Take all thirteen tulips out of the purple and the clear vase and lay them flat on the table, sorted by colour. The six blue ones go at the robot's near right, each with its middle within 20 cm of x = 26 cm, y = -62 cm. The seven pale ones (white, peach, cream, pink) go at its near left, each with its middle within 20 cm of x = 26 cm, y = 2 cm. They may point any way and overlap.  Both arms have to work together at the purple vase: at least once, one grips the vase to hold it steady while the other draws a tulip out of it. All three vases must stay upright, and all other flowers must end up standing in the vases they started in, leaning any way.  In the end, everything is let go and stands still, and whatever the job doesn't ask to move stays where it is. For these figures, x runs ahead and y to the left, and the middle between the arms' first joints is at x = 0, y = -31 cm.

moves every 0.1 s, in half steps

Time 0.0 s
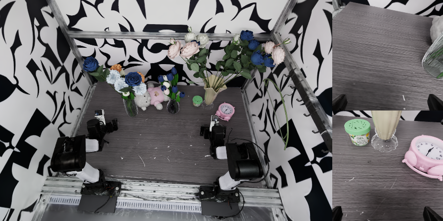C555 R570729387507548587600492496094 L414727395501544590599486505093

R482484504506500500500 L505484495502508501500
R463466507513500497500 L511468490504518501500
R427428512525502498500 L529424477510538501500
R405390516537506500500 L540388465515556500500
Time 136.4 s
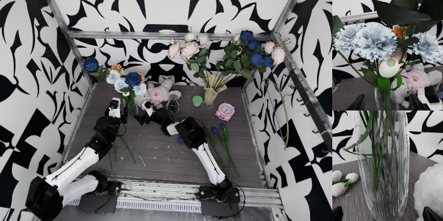C555 R457723408411506545545504589093 L448669384512500599599511488049

R496474509512500503500
R496476509512502503500
R496482507510502503500
R498490506
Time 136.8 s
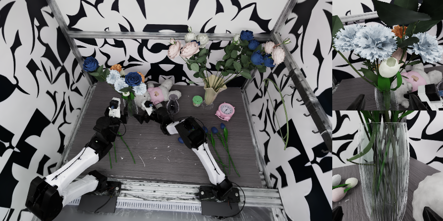C555 R456720409411502545545500589093 L448669384512500599599511488049

R501500504
R501504502
R500508500
R500506500
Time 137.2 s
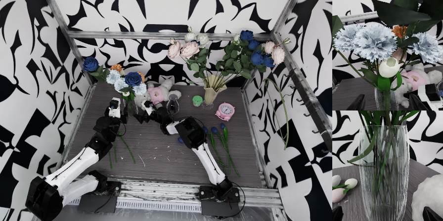C555 R456720409411502545545499589093 L448669384512500599599511488049

R501504502
hold
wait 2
R492500506
R483500510
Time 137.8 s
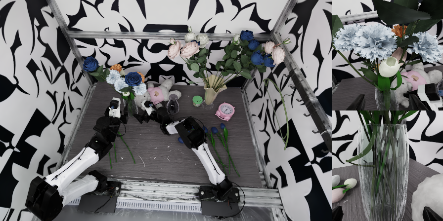C555 R456720409411501545545499589093 L448669384512500599599511488049

R464502519
R449508522
R441514522493498496500
R443520520491498494500
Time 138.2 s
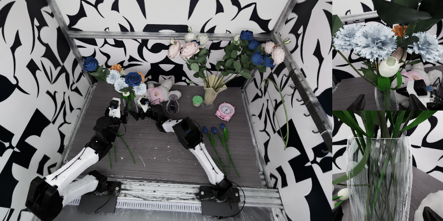C555 R449717413411498545545497589093 L448669384512500599599511488049

R456522517491500494500
R469524515491502494500
R483526508491502494493
R491524502491500494493
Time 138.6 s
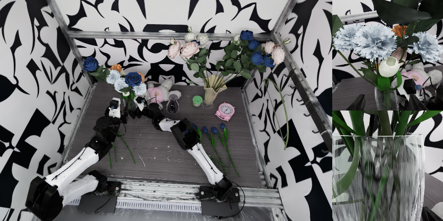C555 R444718416411499545545498589090 L448669384512500599599511488049

R496518499493500496486
R497512497495500497486
R496510499495500497486
R498510499495500497486
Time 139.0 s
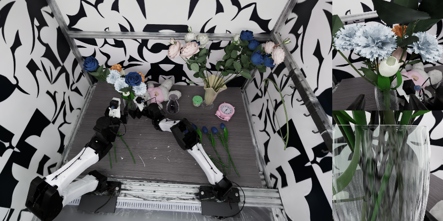C555 R443719416411500545545498589080 L448669384512500599599511488049

R498510499495500497493
R499510498497500497493
R499510498497500497493
R499510498
R499510498
R499510498
R499510498
R499510498
R501510498
R501510498
R501510498
R501508498
R501508498
R501508498
R501506498
R501504498
R501504498
R501504498
R501504498
R501504498
R501504498
R501504498
R501504498
R501504498
